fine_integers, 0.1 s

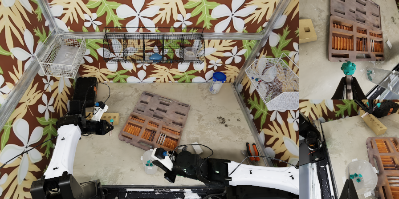R 103 38 193, 31 80 -51, 93 -36 0, 2. L 273 253 181, 37 -55 -74, -32 -83 46, 11. Camera -116 60 885, 63 0 -78, 0 -100 0
10252,3765,19299,-19225,-13168,-10996,208,27310,25290,18146,24970,-2764,6201,1051

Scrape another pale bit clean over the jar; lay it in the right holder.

10282,3718,19289,-19233,-13161,-10957,0,19143,18832,19354,23337,-3122,1550,0
